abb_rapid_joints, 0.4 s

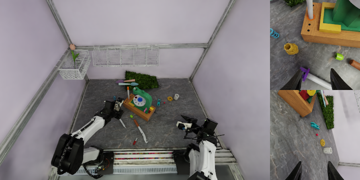R joints -31 33 17 -28 -54 -99, 221 -284 129, 78 45 -43, 57 -25 78, 42. L joints -23 72 38 -14 7 8, 312 172 102, 57 -34 -75, -50 -87 1, 48. Camera -113 59 888, 63 -1 -78, -2 -100 0
T_ROB_R: MoveAbsJ [-31.3,33.4,16.7,-28.2,-54.3,-99.3], vmax, fine, tool0;
T_ROB_R: g_MoveTo 42.3;
T_ROB_L: MoveAbsJ [-23.4,72.1,38.0,-13.6,7.1,7.9], vmax, fine, tool0;
T_ROB_L: g_MoveTo 47.9;

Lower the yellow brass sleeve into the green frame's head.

T_ROB_R: g_MoveTo 42.6;
T_ROB_L: MoveAbsJ [-15.2,80.5,46.3,-16.5,10.8,13.4], vmax, fine, tool0;
T_ROB_L: g_MoveTo 48.8;
